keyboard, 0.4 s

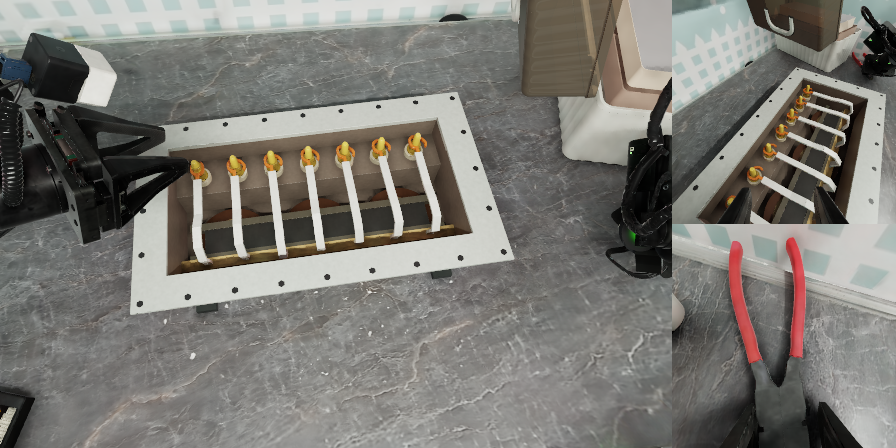R 467 551 246, 67 68 29, 42 -3 -91, 41. L -158 338 230, 73 39 55, 61 -2 -79, 42. Camera 565, 1 91 42, 100 -1 0

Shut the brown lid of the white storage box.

R> a15 r46 w1 i1 q2 l2 z38
